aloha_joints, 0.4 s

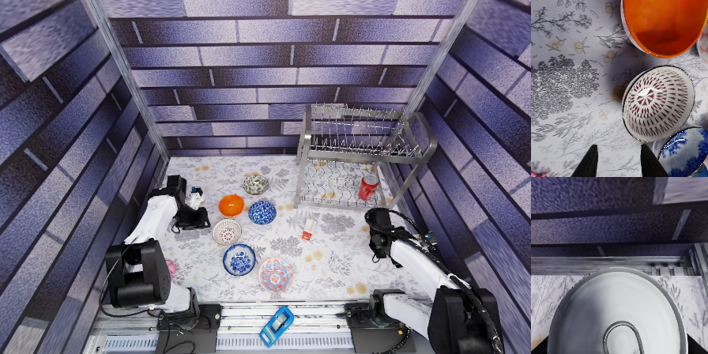R joints 1 64 30 -40 56 81, 182 -443 112, 14 -82 -55, -99 -8 -14, 75. L joints 7 84 62 -60 18 9, 276 288 118, 15 -29 -95, -8 -96 28, 37. Camera -130 56 884, 64 0 -77, -1 -100 -1
[0.114, 1.471, 1.075, -1.056, 0.316, 0.162, 0.39, 0.010, 1.120, 0.516, -0.704, 0.972, 1.421, 0.80]

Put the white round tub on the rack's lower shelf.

[0.116, 1.465, 1.085, -1.080, 0.344, 0.172, 0.40, 0.169, 1.207, 0.631, -0.694, 1.059, 1.445, 0.36]
